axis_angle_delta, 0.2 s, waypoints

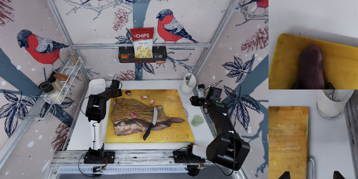R 344 -393 197, 70 0 -72, -1 -100 0, 53. L 524 231 41, 55 3 -83, 18 -98 8, 32. Camera -126 62 876, 65 0 -76, -1 -100 -1

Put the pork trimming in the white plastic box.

right position: 0.0 0.0 0.0; rotation: 0.67 -0.25 -0.70 0.1; gripper: 5.3
left position: 0.2 0.0 0.8; rotation: -0.08 -0.97 0.23 1.5; gripper: 2.9
